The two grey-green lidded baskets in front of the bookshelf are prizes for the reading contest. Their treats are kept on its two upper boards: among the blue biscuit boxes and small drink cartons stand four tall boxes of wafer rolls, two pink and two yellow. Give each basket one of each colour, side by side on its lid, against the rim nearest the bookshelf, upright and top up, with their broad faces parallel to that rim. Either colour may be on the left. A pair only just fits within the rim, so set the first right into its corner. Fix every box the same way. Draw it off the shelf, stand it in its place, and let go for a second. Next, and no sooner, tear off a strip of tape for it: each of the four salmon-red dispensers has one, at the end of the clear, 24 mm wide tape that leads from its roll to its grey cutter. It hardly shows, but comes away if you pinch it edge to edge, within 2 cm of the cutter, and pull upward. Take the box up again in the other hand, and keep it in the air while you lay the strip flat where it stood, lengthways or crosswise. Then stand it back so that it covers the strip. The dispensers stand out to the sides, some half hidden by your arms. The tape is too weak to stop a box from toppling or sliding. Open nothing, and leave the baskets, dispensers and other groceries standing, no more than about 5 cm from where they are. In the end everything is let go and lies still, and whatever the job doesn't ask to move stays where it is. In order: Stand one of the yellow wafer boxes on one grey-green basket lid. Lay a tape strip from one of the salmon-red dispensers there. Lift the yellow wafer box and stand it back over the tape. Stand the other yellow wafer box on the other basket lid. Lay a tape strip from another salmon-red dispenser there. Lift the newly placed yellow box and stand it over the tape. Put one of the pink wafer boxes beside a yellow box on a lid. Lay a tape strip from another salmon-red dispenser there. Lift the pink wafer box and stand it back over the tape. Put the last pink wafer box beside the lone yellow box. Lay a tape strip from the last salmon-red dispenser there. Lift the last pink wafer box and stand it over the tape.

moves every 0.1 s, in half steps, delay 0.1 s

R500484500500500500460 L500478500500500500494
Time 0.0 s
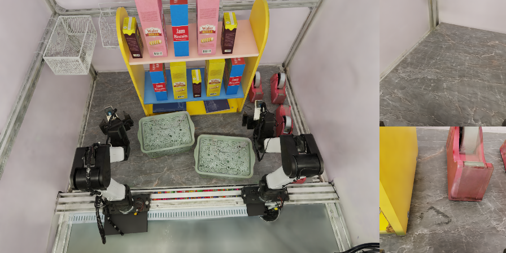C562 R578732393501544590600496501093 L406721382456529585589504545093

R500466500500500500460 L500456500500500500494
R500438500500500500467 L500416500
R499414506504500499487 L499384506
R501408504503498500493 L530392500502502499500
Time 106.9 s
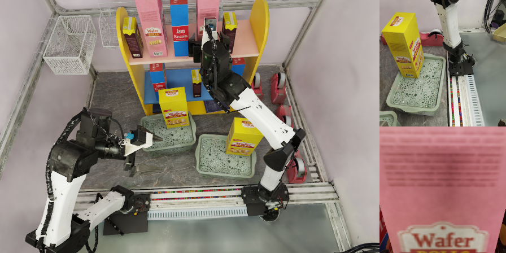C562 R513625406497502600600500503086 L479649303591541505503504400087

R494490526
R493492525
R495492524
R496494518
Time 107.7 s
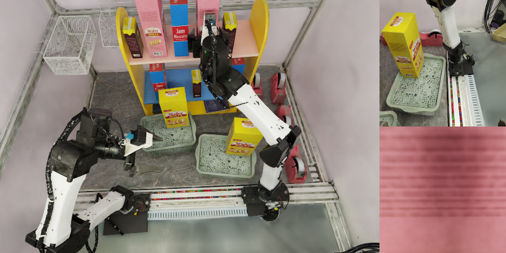C562 R513624410496501600600501504086 L479649303591541505503504400087

R497502510499498496500
R496502508
R496502505
hold
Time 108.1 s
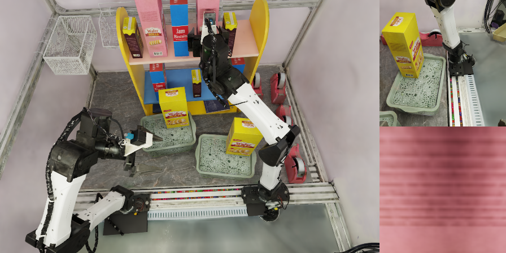C562 R512624411495502600600499505086 L479649303591541505503504400087

hold
hold
R502496499
R502496499
hold
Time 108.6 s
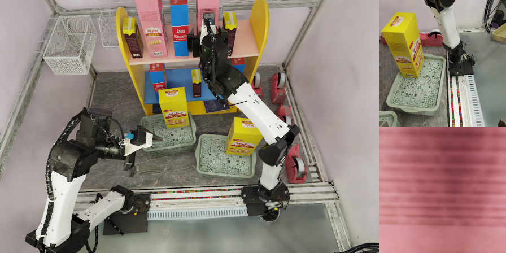C562 R512624411495501600600499505086 L479649303591541505503504400087

hold
hold
hold
R500500500500500500463
R500500500500500500463
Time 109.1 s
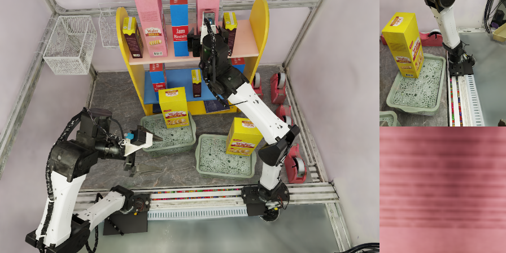C562 R512624411495501600600499505069 L479649303591541505503504400087

R500500500500500500481
R500500500500500500489
R500500500500500500489
R500500500500500500489
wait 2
R500484497
R500468493
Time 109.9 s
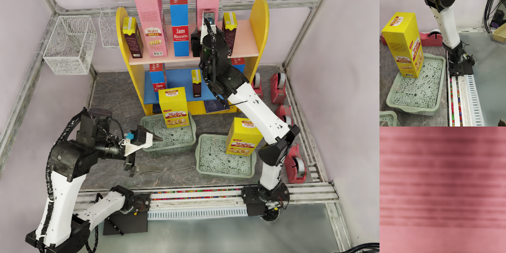C562 R512624411495502600600499505061 L479649303591541505503504400087

R500470493
R501480492
R503492493
R501496494
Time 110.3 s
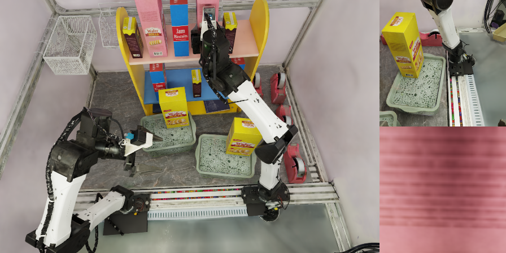C562 R512621411495502600600498505061 L479649303591541505503504400087

R501492494
R501490494
R502490496
R502490496
R503490498
R503490498
R503490498
R502490496
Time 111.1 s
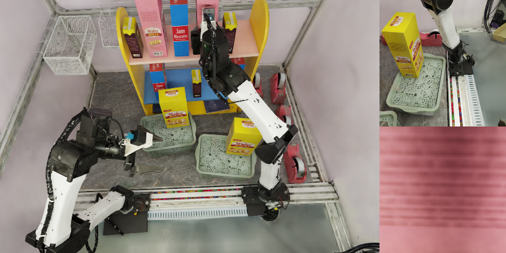C562 R512621411495503600600498505061 L479649303591541505503504400087

R503492498
R503494498
R503496498
R503496498
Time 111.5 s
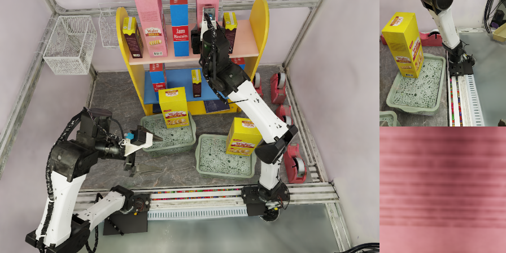C562 R512621411495502600600499505061 L479649303591541505503504400087

R503498498
R503498498
hold
hold
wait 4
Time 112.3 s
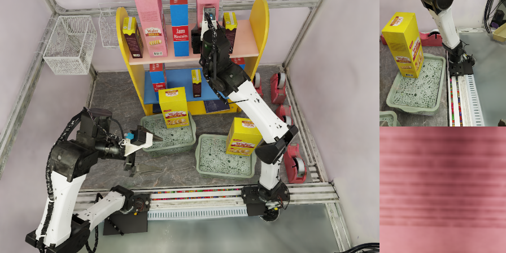C562 R512620411495501600600499505061 L479649303591541505503504400087

hold
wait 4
R499502488
R498502477
R501500450
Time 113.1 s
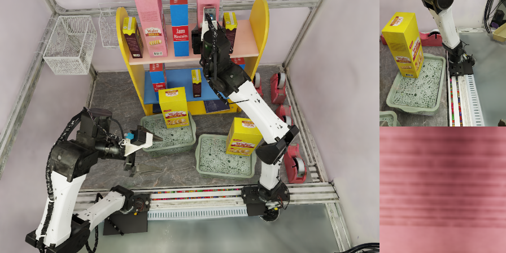C562 R513622410495503600600498505061 L479649303591541505503504400087

R502492427
R505486412
R510480409504502505490
R513482429504504505490
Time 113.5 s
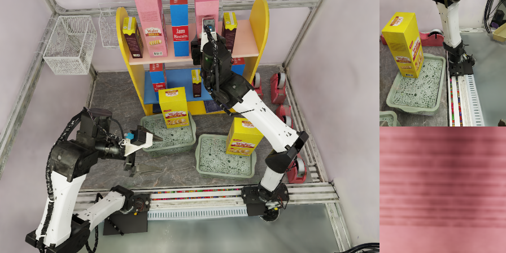C562 R512621397493503600600497507061 L479649303591541505503504400087

R517490448505496506490
R519500464505486506490
R510500453502476503490
R496486434502468503490
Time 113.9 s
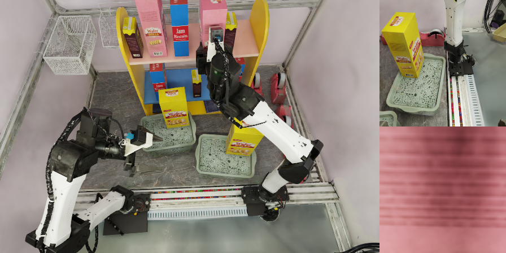C562 R517620386488501599599500512061 L479649303591541505503504400087

R480484421502462503490
R466500416500456500490
R454530420496452495490
R452554426496450491490
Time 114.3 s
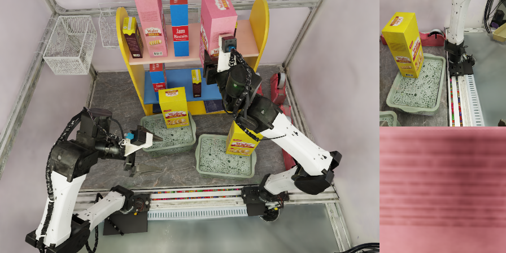C562 R517617374472498596596503528061 L479649303591541505503504400087

R455550451496460491490
R458548449498458494490
R460546442499456496490
R466540446500462497490
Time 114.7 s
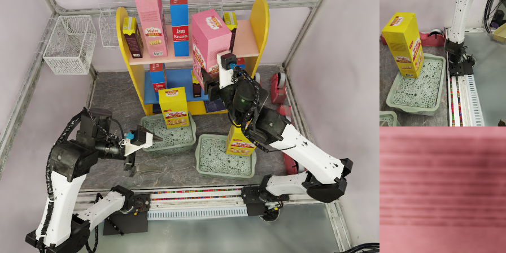C562 R513627364453502588588499547061 L479649303591541505503504400087

R467536440500460500490
R467534437502458503490
R470536445501462502490
R469538441501460502490
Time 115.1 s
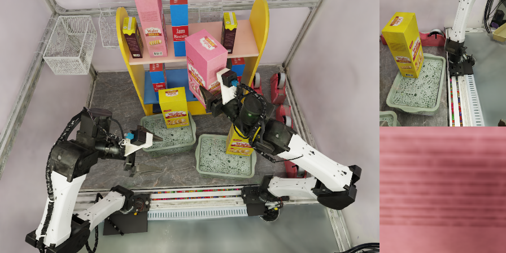C562 R512634356440503580580499560061 L479649303591541505503504400087

R470538435502456503490
R472536441501460502490
R473538436501458502490
R469536431502456503490
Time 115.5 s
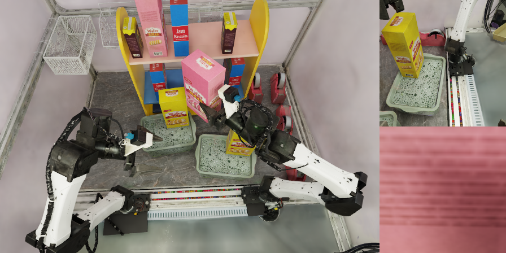C562 R511640347428502569569499572061 L479649303591541505503504400087

R471538437501460502490
R473540433501458502490
R475540429501458502490
R477538435501460502490
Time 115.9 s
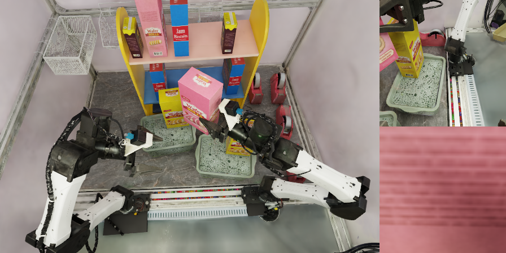C562 R509650336415503553553499585061 L479649303591541505503504400087

R479540431501458502490
R481542430502458503490
R482540434502460503490
R484542430501458502490
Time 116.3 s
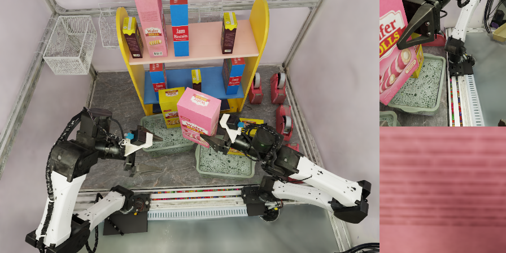C562 R509658327407503538538500593061 L479649303591541505503504400087

R484542427502458503490
R488540432501460502490
R491540433501460502490
R491532440501464502490
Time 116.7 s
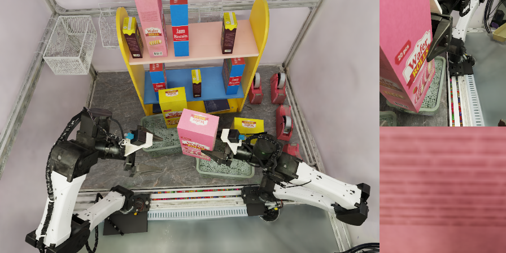C562 R509664318403502524524500597061 L479649303591541505503504400087

R492532444501466502490
R491530450500470500490
R492518461501476502490
R493512466501480502490
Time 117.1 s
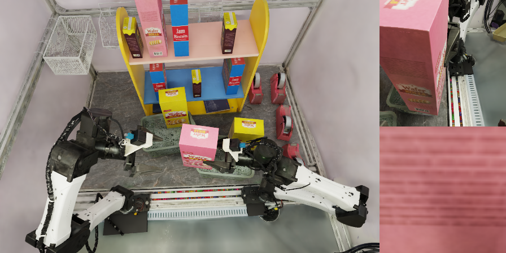C562 R509670312401502511511500599061 L479649303591541505503504400087

R494512472501482502490
R494512472500484500490
R494514475500484500490
R495512476500486500490
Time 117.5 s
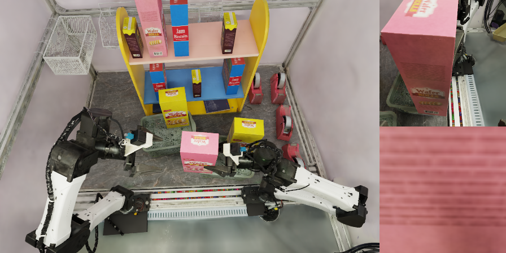C562 R509671308400501505505499600061 L479649303591541505503504400087

R494514477500486500490
R496514478500486500490
R494508482500488500490
R495504486500490500490
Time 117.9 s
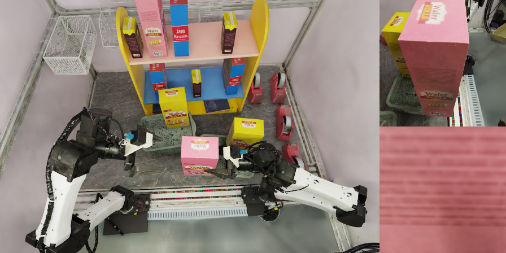C562 R509673306400501501501499600061 L479649303591541505503504400087

R493500490500492500490
R494502492499494498490
R494502492
R494504495
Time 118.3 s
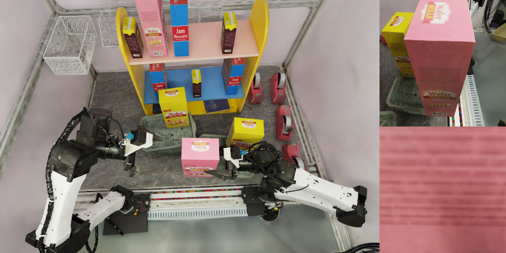C562 R509673306400500500500499600061 L479649303591541505503504400087

R494502495
R495502496
hold
R499496498
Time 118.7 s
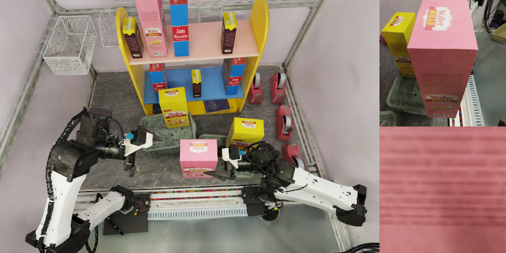C562 R508674305400502499499500600061 L479649303591541505503504400087

R500494500
R500494500
R500494500
R501494502
R501494502
R501494502
R501494502
R501494502 L520510500502502499500
R500496500 L540522501
L555530507502498496500
